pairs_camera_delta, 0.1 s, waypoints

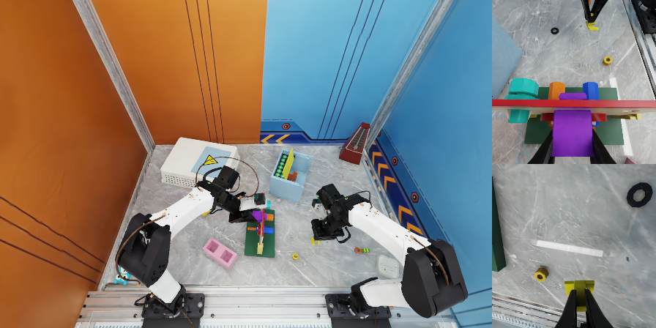R 265 270 839, -18 63 76, 98 1 22, 11. L 28 189 829, 70 49 52, -7 77 -63, 34. Camera 900, 0 -64 -77

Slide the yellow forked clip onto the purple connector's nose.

R: position x=-33 y=-25 z=-11 rotation rx=+13.0 ry=-16.1 rz=-2.2 grip=-11 | L: position x=+0 y=+0 z=+0 rotation rx=+0.0 ry=-0.1 rz=-0.2 grip=-34
